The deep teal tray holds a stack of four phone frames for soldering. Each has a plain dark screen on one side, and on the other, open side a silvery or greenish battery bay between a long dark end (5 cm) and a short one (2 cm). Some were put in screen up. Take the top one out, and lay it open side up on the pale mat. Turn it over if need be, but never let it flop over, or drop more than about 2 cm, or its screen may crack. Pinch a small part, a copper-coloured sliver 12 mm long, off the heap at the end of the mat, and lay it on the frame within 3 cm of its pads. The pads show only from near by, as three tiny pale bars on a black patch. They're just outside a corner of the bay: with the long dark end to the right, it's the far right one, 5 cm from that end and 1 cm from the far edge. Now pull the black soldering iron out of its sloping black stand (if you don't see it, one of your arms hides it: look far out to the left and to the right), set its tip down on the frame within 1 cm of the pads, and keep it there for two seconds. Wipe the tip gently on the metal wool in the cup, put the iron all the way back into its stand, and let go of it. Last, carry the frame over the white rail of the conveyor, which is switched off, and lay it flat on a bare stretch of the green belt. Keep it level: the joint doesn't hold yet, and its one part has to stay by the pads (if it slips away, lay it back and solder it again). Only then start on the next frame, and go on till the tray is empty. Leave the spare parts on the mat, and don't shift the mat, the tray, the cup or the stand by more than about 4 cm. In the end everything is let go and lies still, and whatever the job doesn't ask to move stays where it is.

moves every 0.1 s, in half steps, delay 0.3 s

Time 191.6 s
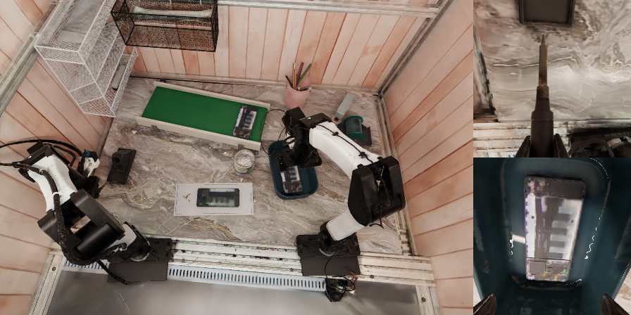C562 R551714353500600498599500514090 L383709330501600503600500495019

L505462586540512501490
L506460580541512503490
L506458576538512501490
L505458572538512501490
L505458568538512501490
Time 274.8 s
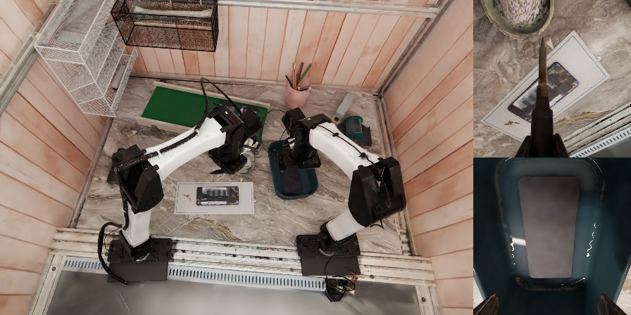C562 R550714352500600499600500506086 L493702348497600496572499430019

L514490545519504494490
L513494543519502494490
L516498544521502493490
L516502544519502494490
L516502544519502494490
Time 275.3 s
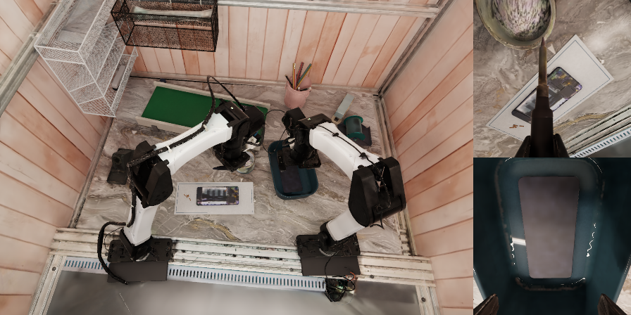C562 R550714352500600499600500506086 L494704351495600493569499428019

L516502544521502493490
L516502544521500493490
L516502544521500493490
L516502544521500493490
L516502544521500493490
L516502544521500493490
L515502542519500494490
L513502541519500494490
L512498533515500494490
L508492519509502495490
L507490507505502495490
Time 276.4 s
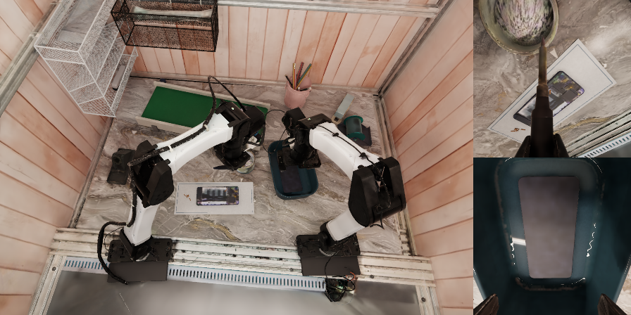C562 R550714352500600499600500506086 L495705353495600495569500428019

L504490501
L504490500
L502490498
L502490498
L502490498
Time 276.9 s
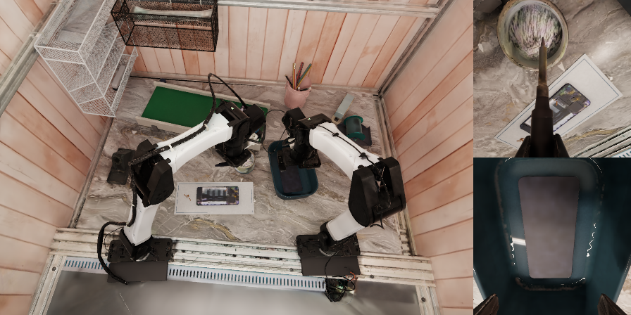C562 R550714352500600499600500506086 L496706356497600501569503428019

L502492498
L502492498
L502492498
L502492498
L500492498
L500494496
L498496496
L498496498
L500496498
hold
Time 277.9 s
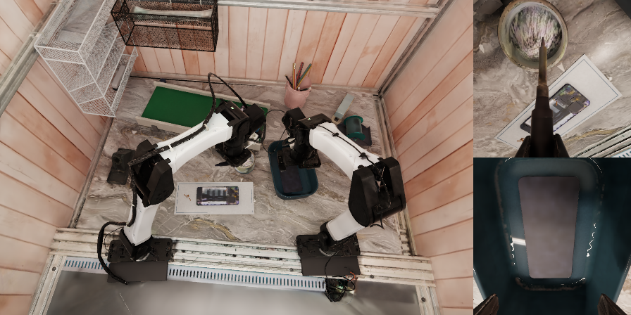C562 R550714352500600499600500506086 L496705357497600501569503428019

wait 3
L502512500
L502522502
L499526504
L495528507
L491522509
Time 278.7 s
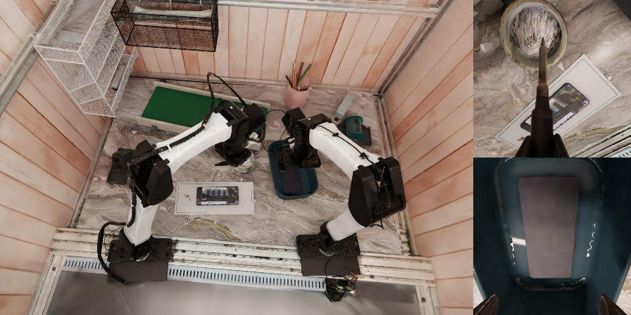C562 R550714352500600499600500506086 L496705356497600501569503428019

L488518514
L486512518
L484512520
L488514516
L489516509
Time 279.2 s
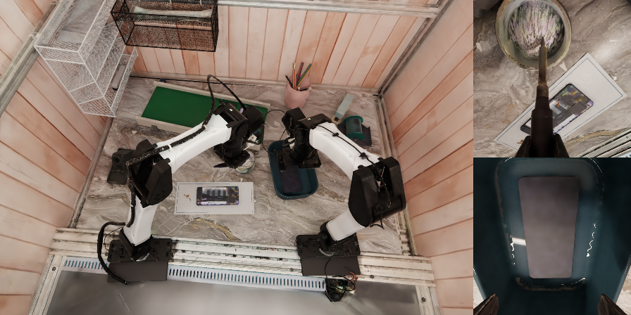C562 R550714352500600499600500506086 L495708357497600501569503427019

L494516503
L498518498
L501518494
L502520488
L501520490
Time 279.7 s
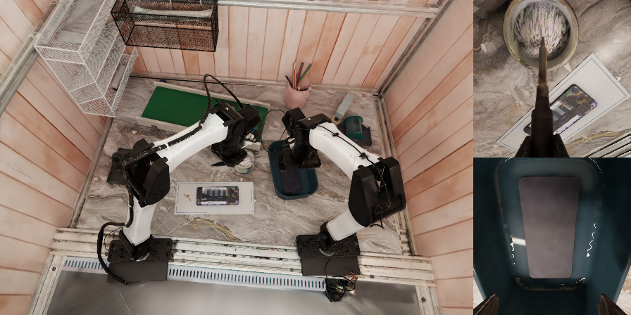C562 R550714352500600499600500506086 L494708358498600501568502427019

L499518494
L499518494
L499518494
L499518494
L499518494
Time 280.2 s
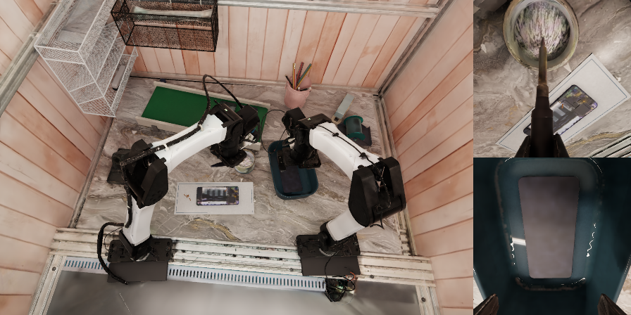C562 R550714352500600499600500506086 L494708358499600502569502427019

L499518494
L500516496
L500516496
L498516496
L498516496
L498514498
L498514498
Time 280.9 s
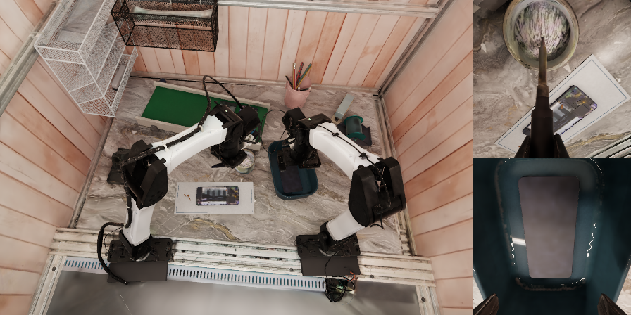C562 R550714352500600499600500506086 L494708357499600503569502428019

L498514498
L498514498
L498514498
L498514498
L498514498
L498514498
L498514498
L498514498
L498512498
L500484500500500500490
L502456502503500496490
L507424509507500493490
L512392517511498489490
L485402512513494488490
L447432495509490491490
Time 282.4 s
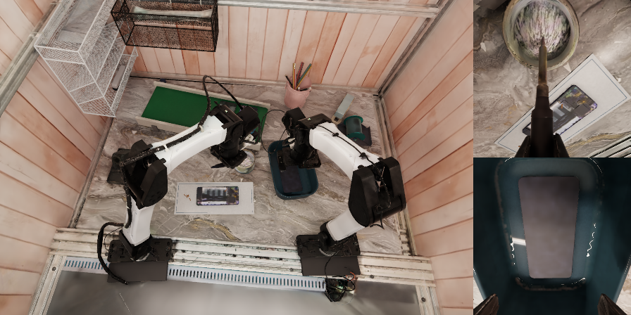C562 R550714352500600499600500506086 L493708357499600502569503428019

L415458478505486495490
L407454481509484493490
L414448493515482488490
L419456496516482486490
L442462503517486488490
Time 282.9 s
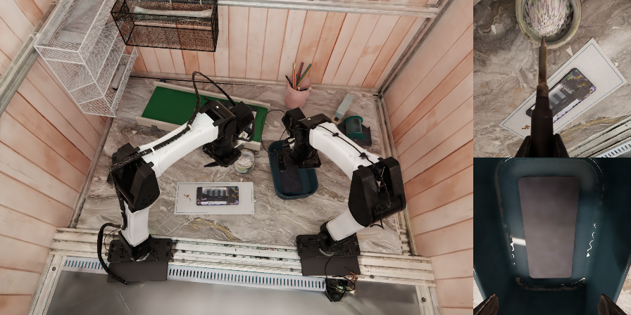C562 R550714352500600499600500506086 L487701354498600502571503430019

L442468503517488488490
L438470502517488490490
L421472498517486490490
L440466504517490490490
L440466504519492490490
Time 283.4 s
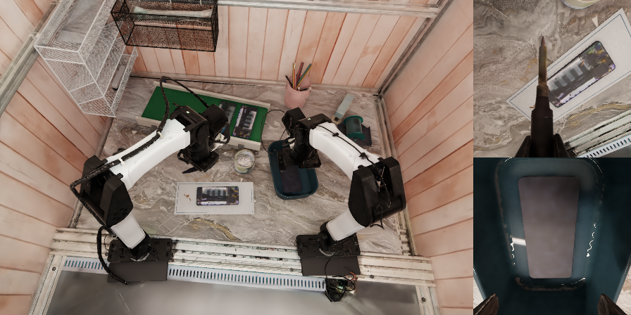C562 R550714352500600499600500506086 L471699350499600503578502437019

L438472502517494490490
L421476494515490492490
L439472500515494492490
L441472497517496492490
L435476496515496492490
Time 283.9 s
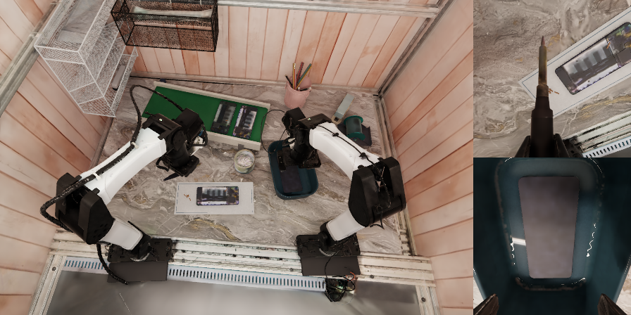C562 R550714352500600499600500506086 L456700346500600505584502446019

L418480490515494494490
L443476497515498494490
L445476495515498494490
L437480494515498494490
L418482488515492494490
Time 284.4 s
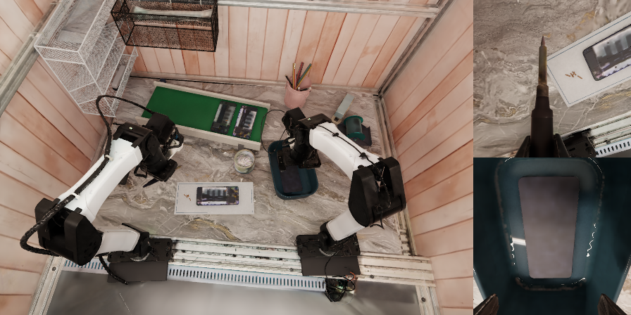C562 R550714352500600499600500506086 L440700343501600507589503454019

L445478493515498494490
L449478494515500494490
L443482493513498494490
L424484487513492494490
L445480493516498496490
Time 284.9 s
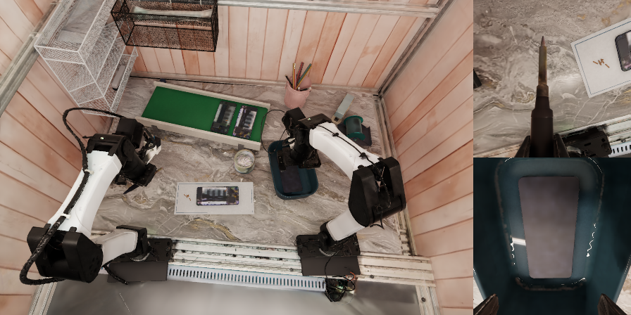C562 R550714352500600499600500506086 L427700340501599510592503462019

L449480494516500496490
L443482493516500496490
L424484487516494496490
L445482493516498498490
L445482497516502500490
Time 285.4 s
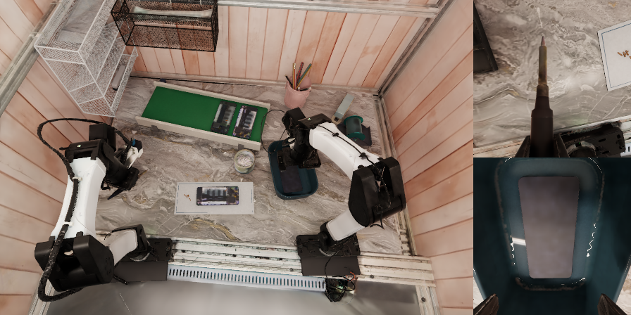C562 R550714352500600499600500506086 L413701337502599512596502471019

L439482498518500500490
L421484494518494500490
L438484502516498502490
L437484514519500504490
L432482523519496506490
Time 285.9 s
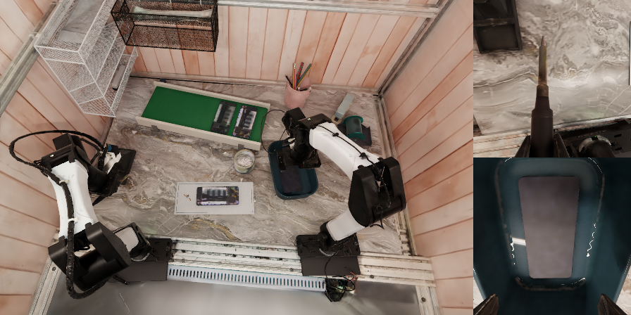C562 R550714352500600499600500506086 L399702332503599513598500482019

L424482524521492505490
L441474528519496510490
L465472543522502511490
L480472553520506512490
L487476556517504508490
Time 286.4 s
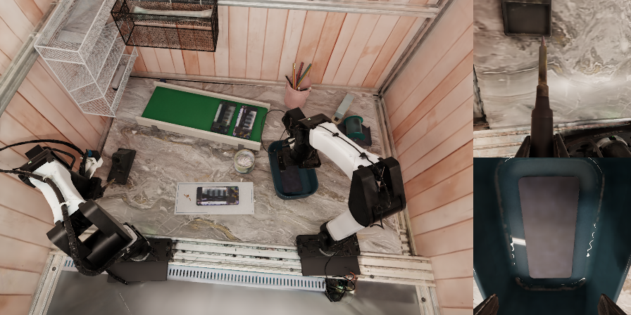C562 R550714352500600499600500506086 L387706330505599513600496491019

L486474550517502508490
L486472546517500508490
L487470544517500508490
L489472544517500508490
L487472544517500508490
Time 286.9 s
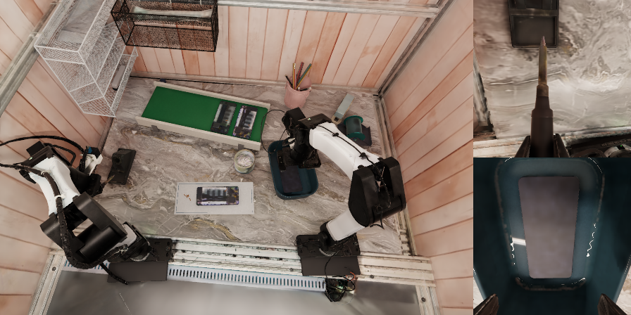C562 R550714352500600499600500506086 L386708334505599514599497489019

L487470544517500508490
L489472544515500506490
L487470538515498506490
L486468532515498508490
L483464528515498508490
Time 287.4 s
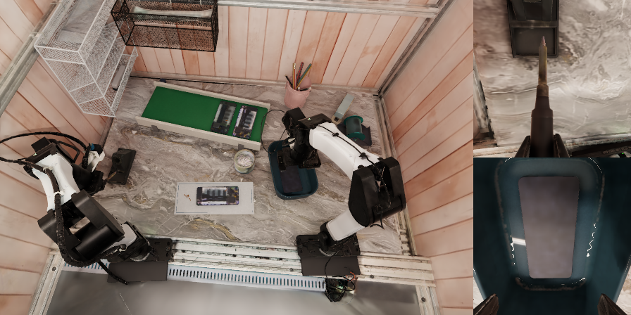C562 R550714352500600499600500506086 L387709337504599514599497488019

L485464526515500508490
L485464526515500508490
L485466524515500508490
L489470522513500506490
L496480513510500503490
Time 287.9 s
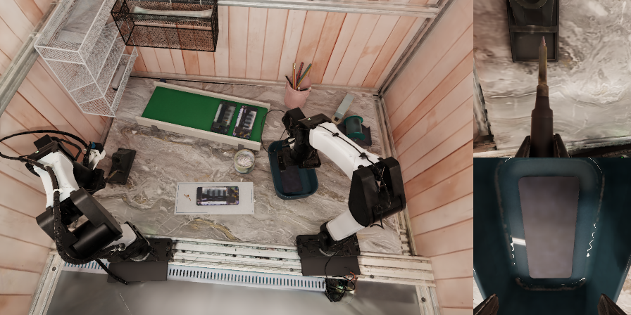C562 R550714352500600499600500506086 L387709339504599514599497488019

L499486508508500501490
L500492504
L500496502
hold
hold
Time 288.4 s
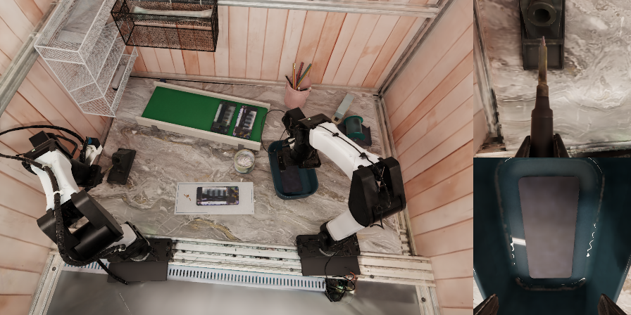C562 R550714352500600499600500506086 L385705341502598520599501488019

hold
L497504508
L496510515500498500490
L497514521
L499520522
L499524524498496496490
L499524522496496497490
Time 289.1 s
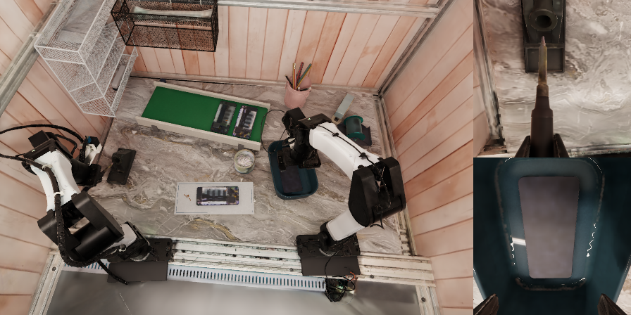C562 R550714352500600499600500506086 L385705343501598522599501489019

L499526524496496497490
L501526526
L501520520
L500518516
L500518514
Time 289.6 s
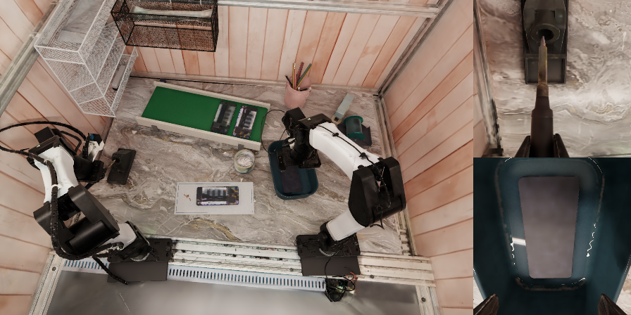C562 R550714352500600499600500506086 L385708347502598521599500489019

L500522516498496498490
L498520514
L498520514
L500522514498500498490
L502524518
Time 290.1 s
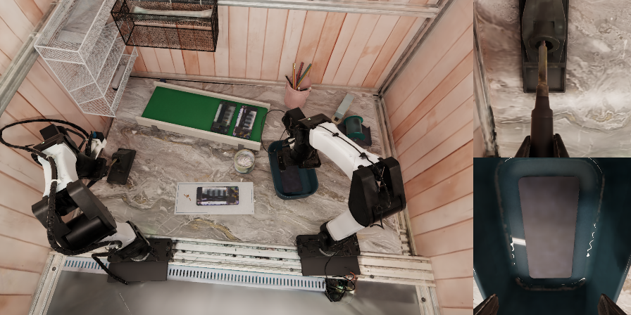C562 R550714352500600499600500506086 L386710350502598521599500490019

L502522514
L502522514
L502522514
L500518512
L499514506
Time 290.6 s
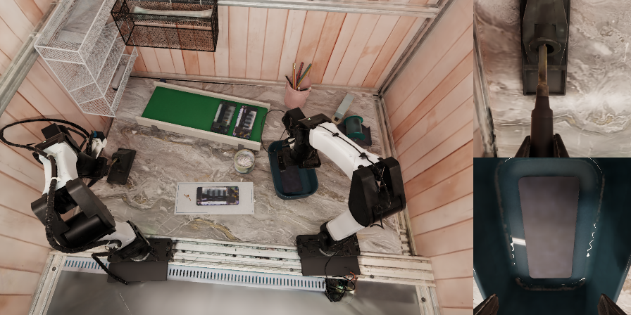C562 R550714352500600499600500506086 L386710351503598521600499490019

L500512504
L502508500
L502506498
L502506498
L502506498
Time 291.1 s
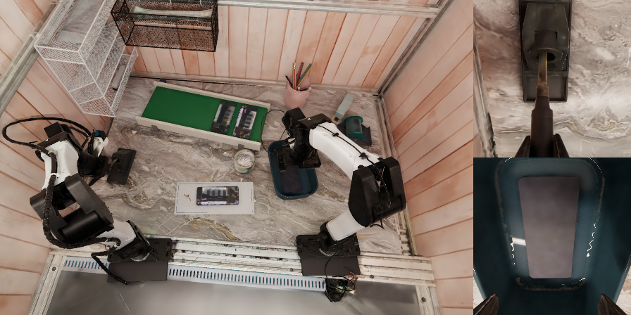C562 R550714352500600499600500506086 L386712353503598521600499490019

L501504496
L503502494
L503502494
L503502494
L501500494
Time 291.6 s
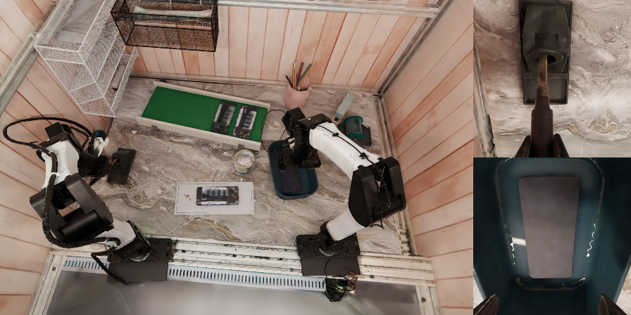C562 R550714352500600499600500506086 L386713353503598522600499490019

L501500496
L501500496
L501500496
L501500496
L501508510
L501516524500498500490
L499514524
L496514531
L496512531
L496512531
L495512527
L495510525
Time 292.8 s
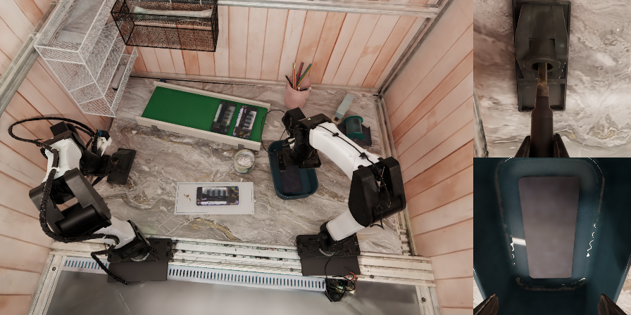C562 R550714352500600499600500506086 L387716355504598520600497491019

L495508525504500501490
L495506521
L497506521
L497510523
L497512525
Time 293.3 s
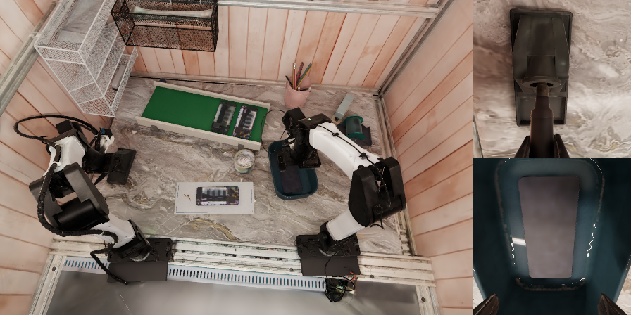C562 R550714352500600499600500506086 L387718358504598520600497491019

L497512525
L497512525
L497512523
L497510525
L497510525
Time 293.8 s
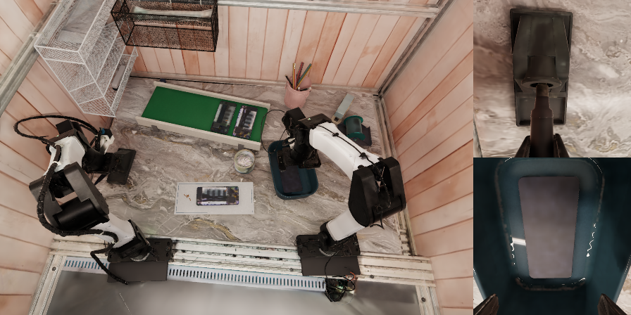C562 R550714352500600499600500506086 L387719358504598520600497491019

L497512523
L497510525
L497510523
L497512523
L497512525
L497510525
L497510525
L497512525
L498508518
L500504512
L501500506
L502496502
L500492502
L500488502
L500488502
L500488502
L500488502
L500488502
L500488502
L500490502
L500494502
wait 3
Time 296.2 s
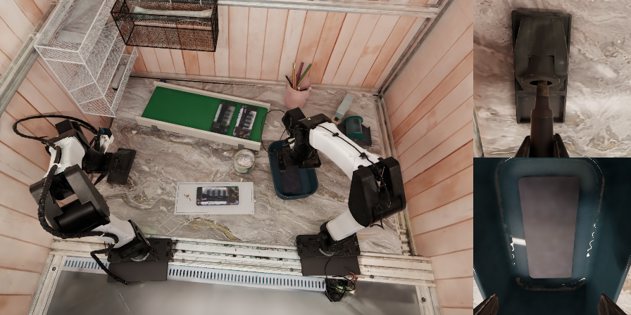C562 R550714352500600499600500506086 L388717358504598521600498492019

L499504508
L500506512
L500506514
L498510518
L497514521
L497514521
L499516522
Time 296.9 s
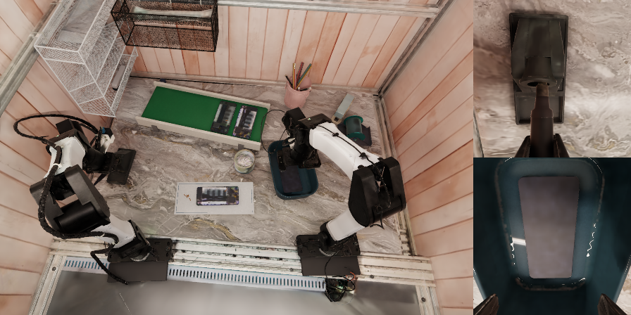C562 R550714352500600499600500506086 L388717358504598521600498490019

L499520526
L499518526
L499518524
L499518524
L499518524
L499518524
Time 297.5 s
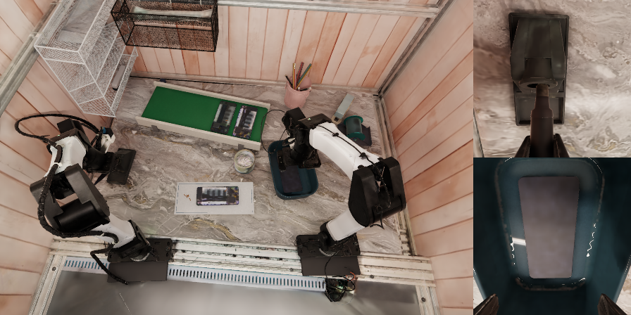C562 R550714352500600499600500506086 L388717358503598520600499490019

L499518524
L501512520
L499500508
L501498506
L501498506
L501498506
